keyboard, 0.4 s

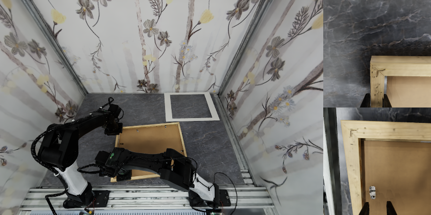R -181 759 172, -2 100 2, -16 -3 99, 17. L -289 774 414, -2 99 13, 99 1 11, 13. Camera 803, 0 77 64, 100 -1 0

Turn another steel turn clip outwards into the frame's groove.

R> x1 L> x13
